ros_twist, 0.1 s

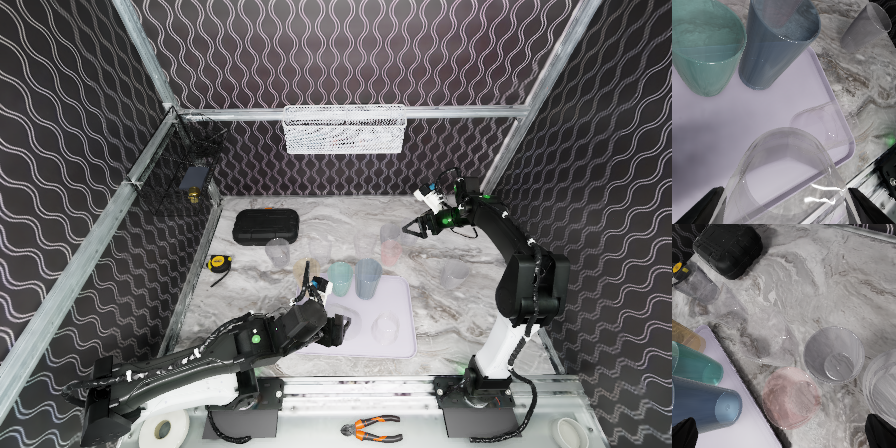R 433 -184 196, 30 73 -62, 68 -62 -39, 93. L 143 63 176, 49 -58 -65, -40 -81 42, 73. Camera -123 58 881, 63 0 -77, -1 -100 -1

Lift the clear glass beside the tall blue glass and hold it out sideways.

right_twist: {linear: {x: 0.102, y: -0.076, z: -0.050}, angular: {x: -0.58, y: -0.28, z: 0.30}}
right_gripper: {position: 0.094}
left_twist: {linear: {x: -0.001, y: -0.063, z: -0.094}, angular: {x: 0.68, y: -0.01, z: -0.28}}
left_gripper: {position: 0.068}
